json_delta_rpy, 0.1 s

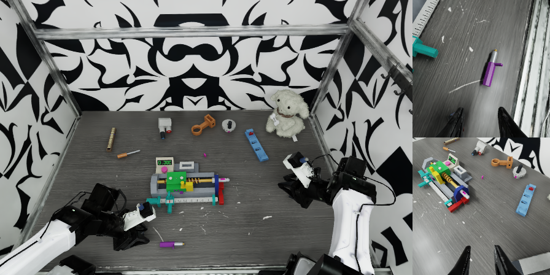R 243 -291 196, 56 58 -59, 73 -69 2, 27. L 130 145 77, 5 -62 -78, -94 -30 18, 37. Camera -130 -47 861, 64 -1 -77, -1 -100 0

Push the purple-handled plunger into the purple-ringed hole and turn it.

{"left": {"position": {"x": -1.9, "y": -1.3, "z": -4.2}, "rotation": {"roll": -0.1, "pitch": -1.0, "yaw": -1.4}, "grip": 0.42}}
